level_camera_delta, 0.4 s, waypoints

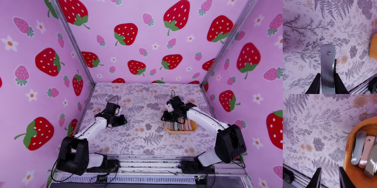R 165 773 387, -43 89 18, 90 43 4, 29. L -127 800 378, 46 84 27, 87 -49 2, 22. Camera 895, 0 78 63, 100 0 0

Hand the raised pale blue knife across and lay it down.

R549534506501507465499 L459531488497504543478
